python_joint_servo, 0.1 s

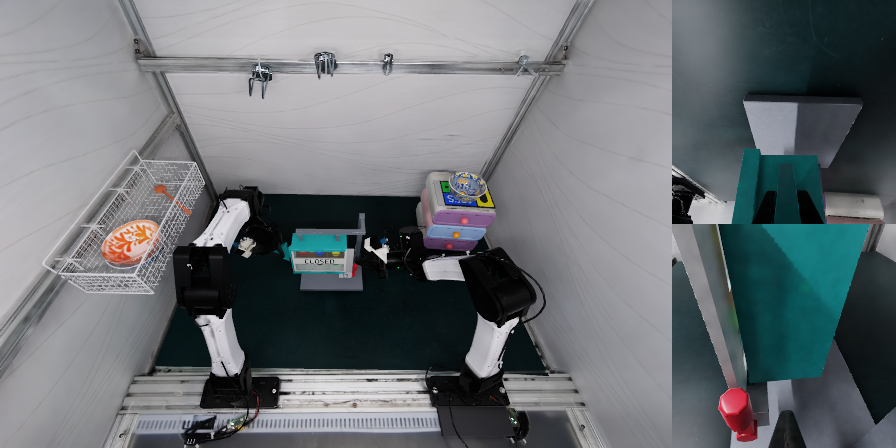R joints 20 109 52 23 -58 -30, 350 -26 107, 13 94 -30, 99 -14 -1, 0. L joints -2 111 97 -78 25 -91, 361 227 144, -4 -42 -91, 100 -1 -4, 10. Camera -125 64 865, 64 -2 -76, -1 -100 1
right.servo_j([0.353, 1.907, 0.903, 0.404, -1.005, -0.524])
right.gripper.move(0.000)
left.servo_j([-0.037, 1.938, 1.700, -1.353, 0.433, -1.587])
left.gripper.move(0.010)

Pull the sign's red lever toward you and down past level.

right.servo_j([0.374, 1.920, 0.911, 0.440, -0.975, -0.483])
left.servo_j([-0.037, 1.931, 1.697, -1.342, 0.433, -1.595])
left.gripper.move(0.000)
